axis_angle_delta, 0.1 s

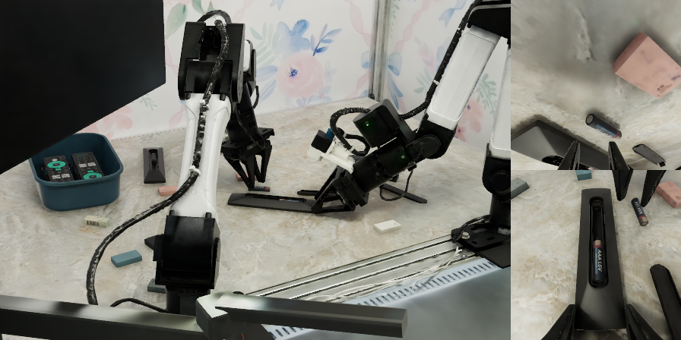R 228 -64 17, 50 60 -62, 77 -64 -1, 43. L 348 11 32, -17 -18 -97, 29 -95 13, 22. Camera -829 658 639, 80 -44 -40, -48 -88 1

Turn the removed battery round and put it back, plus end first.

right position: 0.0 0.0 0.0; rotation: -0.61 -0.51 0.61 0.1; gripper: 3.2
left position: 1.4 0.3 1.0; rotation: -0.37 -0.64 -0.67 5.1; gripper: 2.2
